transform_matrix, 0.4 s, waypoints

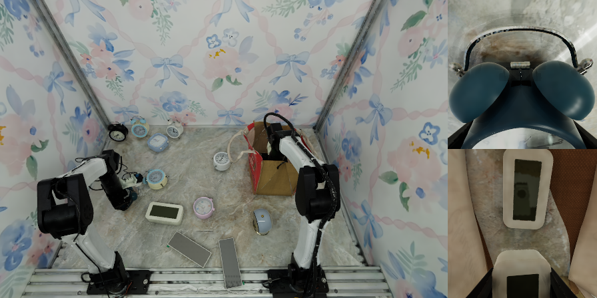R 410 -260 83, 13 0 -99, -1 -100 0, 53. L 295 388 27, -9 10 -99, -75 -66 0, 91. Camera -115 -43 877, 63 -1 -78, -1 -100 1
right matrix: 0.992 -0.014 0.126 0.410 -0.013 -1.000 -0.004 -0.260 0.127 0.003 -0.992 0.083; gripper: 0.053
left matrix: 0.657 -0.749 -0.086 0.295 -0.743 -0.662 0.101 0.388 -0.133 -0.002 -0.991 0.027; gripper: 0.091

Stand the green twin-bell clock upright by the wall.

right matrix: 0.995 -0.020 0.095 0.404 -0.019 -1.000 -0.004 -0.260 0.095 0.002 -0.995 0.038; gripper: 0.037
left matrix: 0.657 -0.749 -0.084 0.295 -0.742 -0.662 0.101 0.388 -0.131 -0.004 -0.991 0.027; gripper: 0.092
